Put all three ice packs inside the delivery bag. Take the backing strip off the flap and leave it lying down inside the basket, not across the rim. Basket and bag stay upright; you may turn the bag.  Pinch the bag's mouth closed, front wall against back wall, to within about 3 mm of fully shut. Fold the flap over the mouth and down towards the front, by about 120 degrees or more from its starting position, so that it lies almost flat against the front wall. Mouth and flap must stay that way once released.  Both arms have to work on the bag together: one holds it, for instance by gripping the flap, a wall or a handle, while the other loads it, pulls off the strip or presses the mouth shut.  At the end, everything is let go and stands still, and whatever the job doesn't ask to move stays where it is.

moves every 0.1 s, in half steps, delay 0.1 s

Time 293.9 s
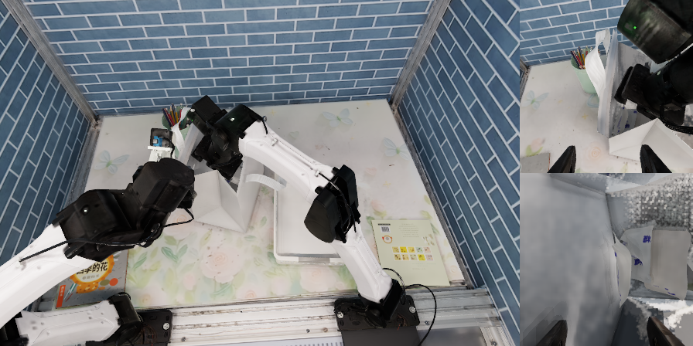C556 R466672370466591525582542460064 L456633339498549587600509497053

R500542490482510499500
R499568486478504499500
R507596476474500493500
R517610469471498485500
R518604465469496483500
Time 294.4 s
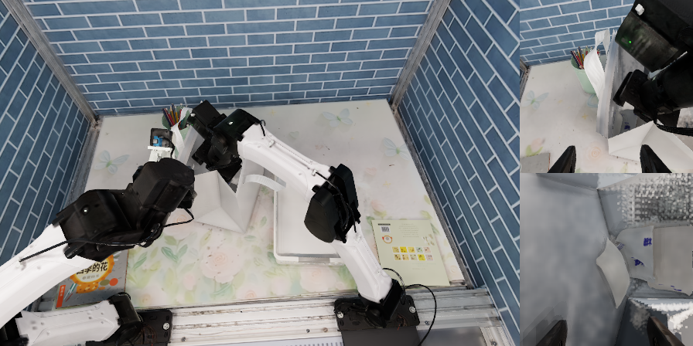C556 R466678369467592521580539454064 L456633339498549587600509497053

R515592471471496483500
R515586473475496485500
R519598473471494481500
R525600471471494479500
R527602473469494477500
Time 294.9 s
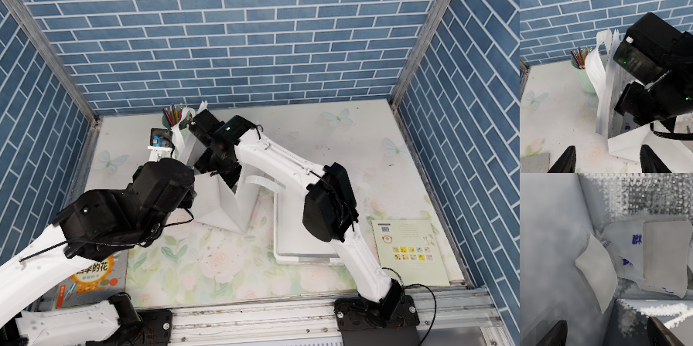C556 R466685366469594515582534454064 L456633339498549587600509497053

R527594473471494479500
R527582479475496481500
R525568487479498483500
R524564491481500485500
R524568493479502485500
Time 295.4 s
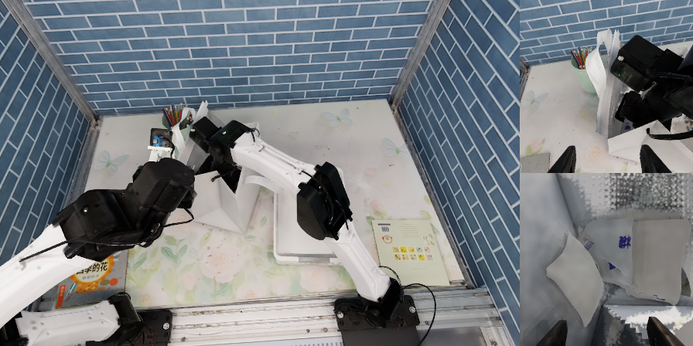C556 R467692365473596508585527456064 L456633339498549587600509497053

R526570491479502483500
R526570491479502483500
R525566489481500485500
R525562489481502485500
R525556489483502487500
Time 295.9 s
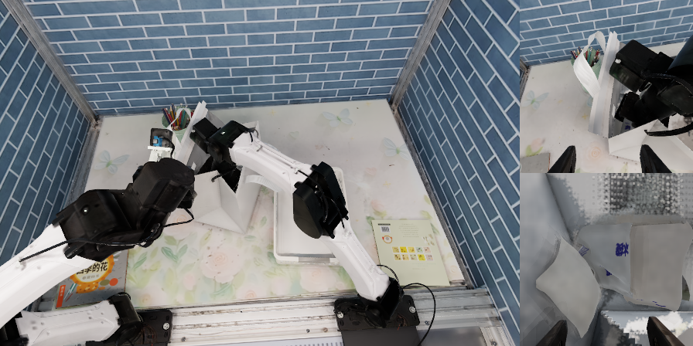C556 R467695365475597505586525455064 L456633339498549587600509497053

R525556489483502487500
R525554489483502487500
R525554489483502487500
R522550491485502487500
R521544489487502487500
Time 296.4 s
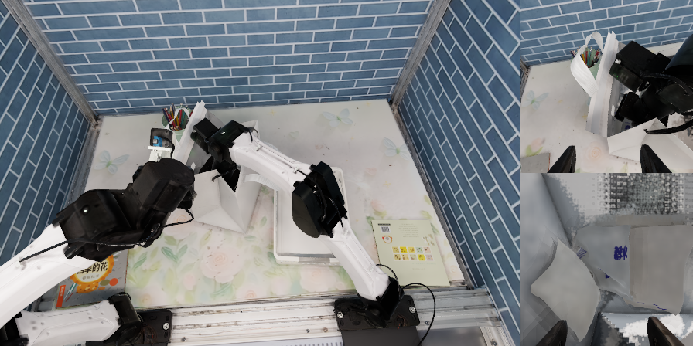C556 R467697366475597504586524455064 L456633339498549587600509497053

R521538489488502489500
R507510488494500496500
R496490490
R492486496
R494486500
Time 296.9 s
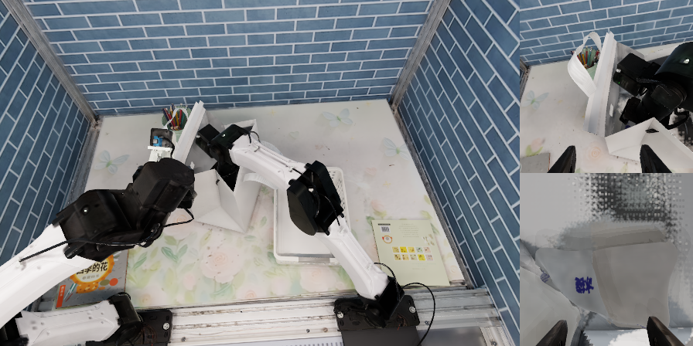C556 R471704365482598497587515452064 L456633339498549587600509497053

R494486502
R494486502
R494486502
R494486502
R494486502
R494488502
R496488502
R496488502
R496488502
R496490500
R498496500
hold
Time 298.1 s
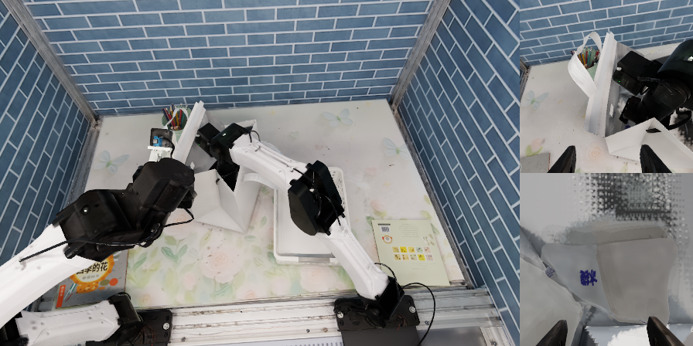C556 R471702365481598498587516453064 L456633339498549587600509497053

hold
hold
hold
hold
hold
